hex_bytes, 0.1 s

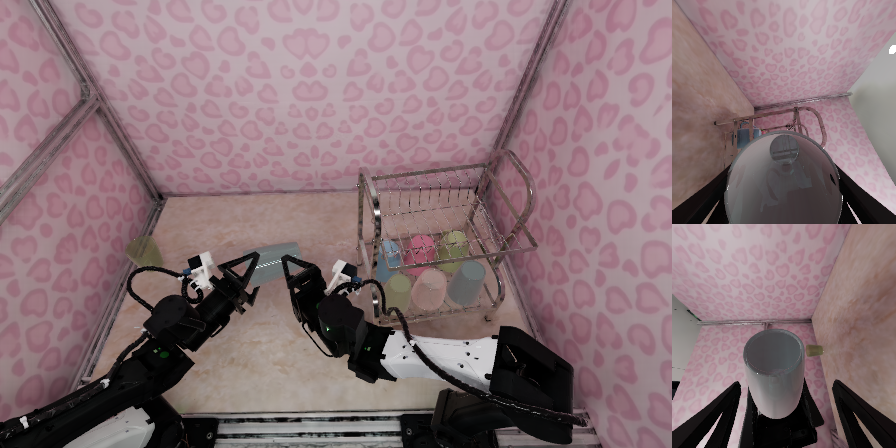R -107 617 384, -59 4 81, 2 100 -4, 93. L -180 606 397, 60 -8 80, 7 -99 -14, 79. Camera 875, -2 76 64, 100 2 0

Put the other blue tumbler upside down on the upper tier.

7FD7F084F81380080E000800800800800800800968
